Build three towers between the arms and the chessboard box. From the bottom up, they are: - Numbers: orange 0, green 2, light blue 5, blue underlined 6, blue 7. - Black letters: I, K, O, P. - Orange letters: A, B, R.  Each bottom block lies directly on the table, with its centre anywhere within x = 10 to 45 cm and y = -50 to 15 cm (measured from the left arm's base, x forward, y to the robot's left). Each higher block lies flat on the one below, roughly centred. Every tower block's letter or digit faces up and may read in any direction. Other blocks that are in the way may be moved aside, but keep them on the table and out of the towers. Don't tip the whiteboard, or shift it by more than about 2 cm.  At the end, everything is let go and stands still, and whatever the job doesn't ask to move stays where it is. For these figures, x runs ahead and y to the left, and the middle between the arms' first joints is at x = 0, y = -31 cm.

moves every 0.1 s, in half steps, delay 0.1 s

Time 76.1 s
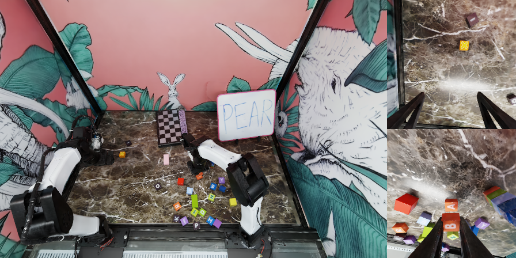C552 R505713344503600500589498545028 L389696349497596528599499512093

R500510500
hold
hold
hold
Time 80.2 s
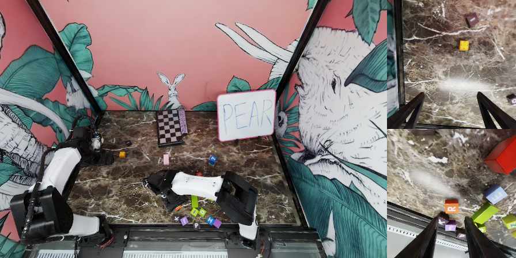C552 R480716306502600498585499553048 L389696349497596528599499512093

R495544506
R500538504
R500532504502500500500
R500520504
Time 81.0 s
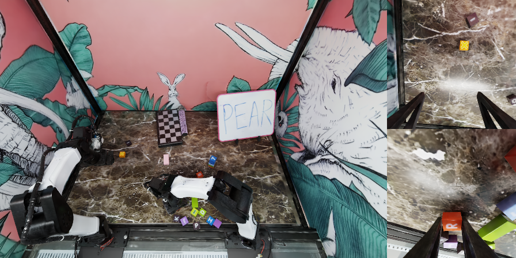C552 R480724306503600498585498553029 L389696349497596528599499512093

R491478507504500504492
R499456506504498502492
R507434507502496500492
R520408522502494500490
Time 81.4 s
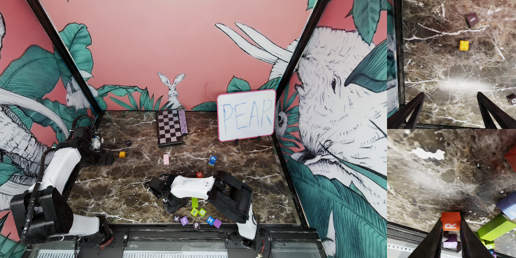C552 R481723305504600497585498553029 L389696349497596528599499512093

R530388539504492502490
R554388582506494505490
R575396618505496507490
R595438638504500500490
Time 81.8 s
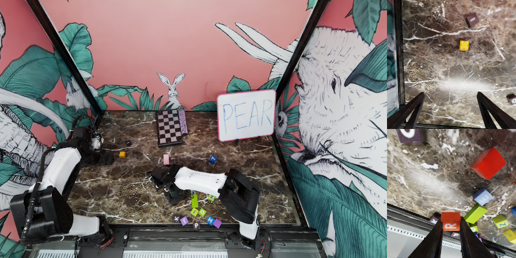C552 R486709316502600499586499552029 L389696349497596528599499512093

R601474638500500498490
R591488621500498498490
R576490612502498498490
R546494585504496502490
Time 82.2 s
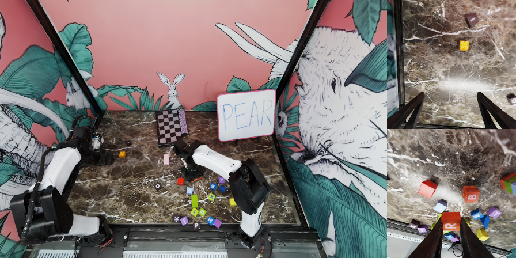C552 R500707336502600498590499544029 L389696349497596528599499512093

R526498565508496503490
R512512525504494500490
R504522502500496498490
R502518496
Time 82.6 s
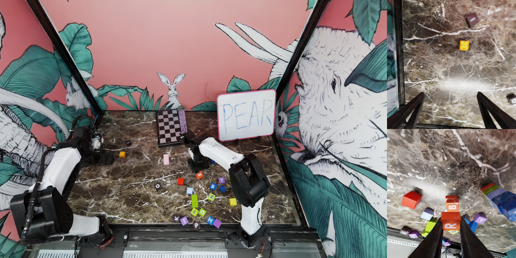C552 R505709345501600499591499542029 L389696349497596528599499512093

R504512496
hold
hold
hold
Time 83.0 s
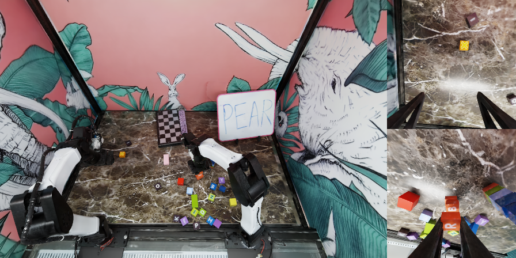C552 R506711344502600498591499542029 L389696349497596528599499512093

hold
R502500504506506503490 L498504500
R501502506510514505490 L498508500496500500500
R504522502504512502490 L500508502
R504532500500508500490 L500508502
R502524502 L500506502
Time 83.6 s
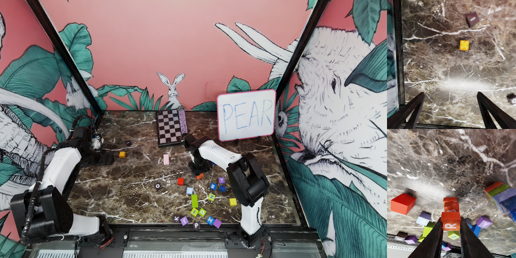C552 R507714343502600498592499540029 L389697349497596528599499512093

R504520500
R504512500500504500514
R504504502500504500513
R499492506502504502509 L499494506502500500500
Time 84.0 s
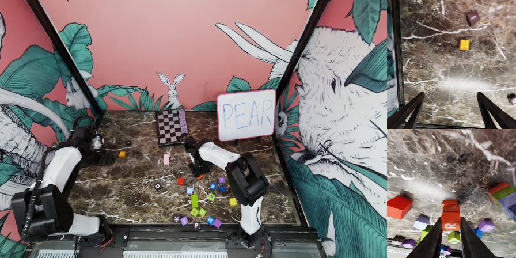C552 R507717343502600498592499540041 L389697349498596527599499512093

R497480510504504502500 L501488510
R504458502 L504498520498488500460
R508434497500500500500 L505512527490476499460
R531406495502496500519 L519536554478462498475
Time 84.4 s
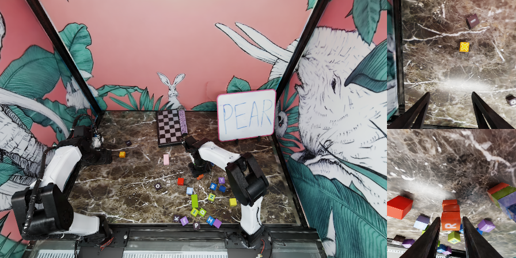C552 R507716343503600498592498540041 L390697352497596527599499514064

R549384497504492502519 L527550575470454495495
R601384492504490502510 L533550594466450495500
R647394492504488502500 L535546594466446495500
R676430491504490500500 L533538592466446495500
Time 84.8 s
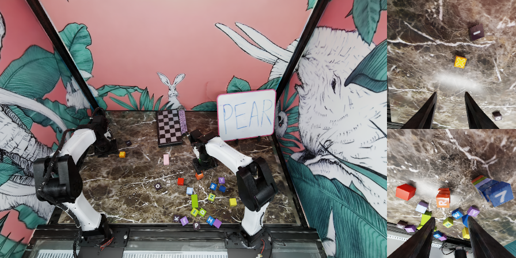C552 R518700344501600501591499541059 L395706370497599510594499534050

R680466485502490498500 L534534586464448495500
R660492483498490498500 L530526583472454495500
R640498487500492498500 L529518575476460494500
R597500491502492500500 L523508554486472495500
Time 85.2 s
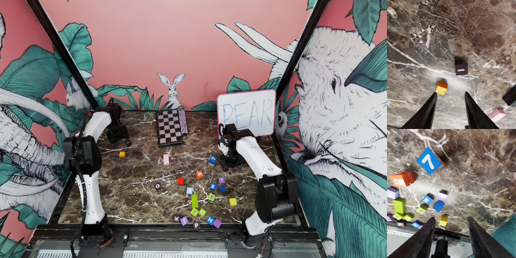C552 R547698344502600500593498538059 L399711392498600503585500553050

R563502494506494501500 L516502542494480495500
R526512497502494500500 L506516501490490497500
R505520494498496502500 L498530484488496497500
R498512498 L499532474486498497500
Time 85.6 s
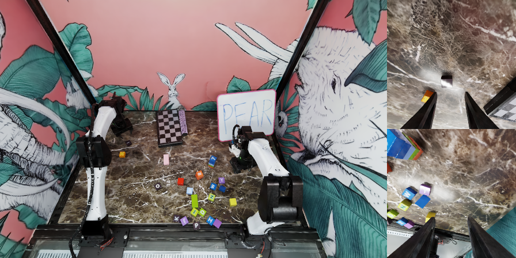C552 R555700342503600499592498539059 L401711399499600504581498558050

R498508498 L500526480490498499500
L503512488
L501508490
L501506490
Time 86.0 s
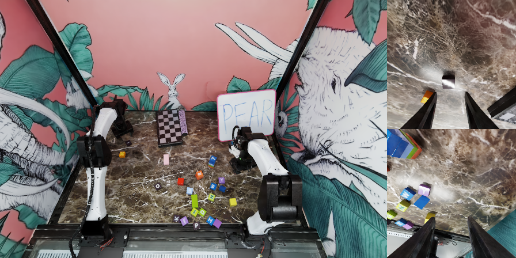C552 R555701342503600498592498539059 L401714398500600501581499558050

L499502492
L501502492
L501498494
L501498494
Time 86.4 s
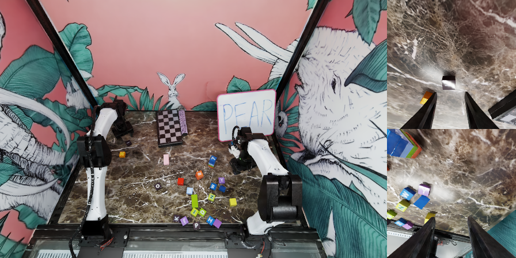C552 R555702342503600498592498539059 L401715397500600500581500559050

L500496498
L500492502
L500490502
L500490502
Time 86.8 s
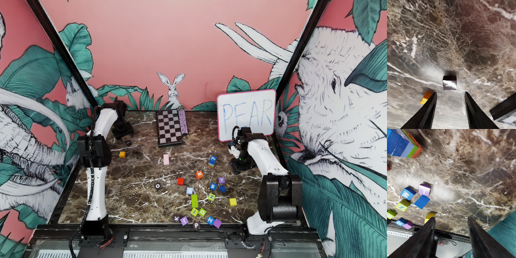C552 R555702342502600498592499539059 L401716396500600499581501559050

L500490502
L500490502
L500490502
L500492502
L500492502
L500492502
L498494502
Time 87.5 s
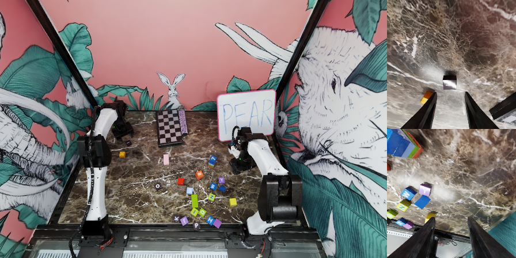C552 R554702342502600498592499539059 L401715396500600499581501559050

hold
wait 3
L497490506506500499500
L495480510516500500500
L497512506510500499500
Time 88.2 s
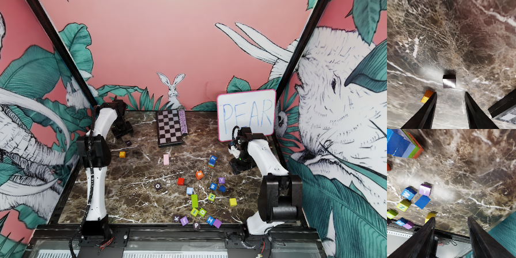C552 R554702342502600498592499539059 L401713397500600502581499559050

L498550500502500498500
L498576502494500499500
L499590494488500499500
L499578492490502499500
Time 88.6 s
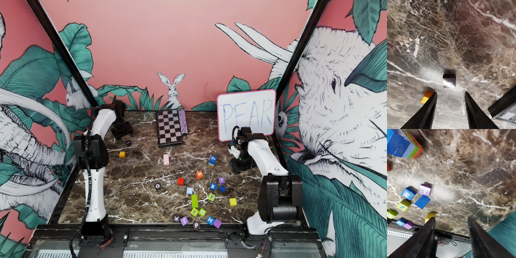C552 R554701342502600498592499539059 L401714396500600504581498559050

L501574488488502499500
L501566488488502499500
L501554494490502499500
L501554492490502499500
